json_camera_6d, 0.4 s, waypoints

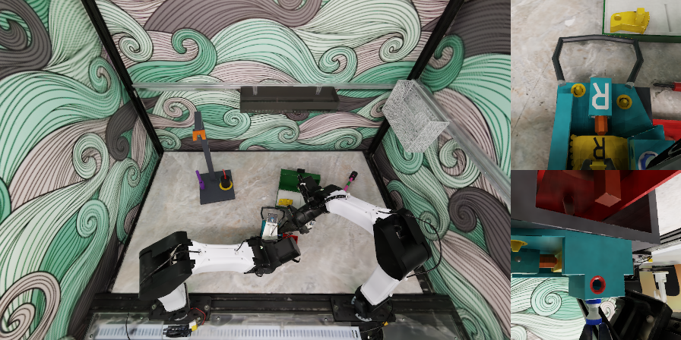R 88 221 803, -76 59 28, 33 71 -62, 5. L 54 245 824, 11 -14 98, 99 12 -10, 10. Camera 879, 0 -64 -77
{"right": {"position": [0.088, 0.221, 0.803], "rotation": [0.565, 0.380, 0.733, 0.330, 0.710, -0.622], "gripper": 0.005}, "left": {"position": [0.054, 0.245, 0.824], "rotation": [0.105, -0.983, -0.153, 0.988, 0.120, -0.096], "gripper": 0.010}}

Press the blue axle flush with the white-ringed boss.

{"right": {"position": [0.087, 0.217, 0.798], "rotation": [0.544, 0.375, 0.750, 0.332, 0.725, -0.603], "gripper": 0.004}, "left": {"position": [0.062, 0.247, 0.821], "rotation": [0.120, -0.982, -0.145, 0.982, 0.139, -0.127], "gripper": 0.000}}
